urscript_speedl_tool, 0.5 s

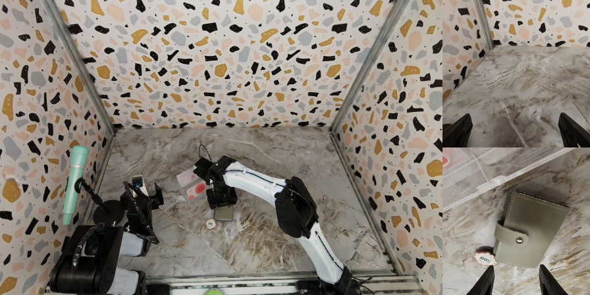R 16 829 415, 2 100 -1, 97 -2 23, 48. L -284 779 460, -27 25 93, 96 6 27, 92. Camera 893, 1 76 65, 100 -2 0

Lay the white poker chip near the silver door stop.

speedl(in_tool([-0.061, -0.075, 0.020, 0.03, 0.01, 0.83]), a=5) # right
rq_move(84) # right
speedl(in_tool([0.000, 0.000, 0.000, 0.00, 0.00, 0.00]), a=5) # left
rq_move(0) # left
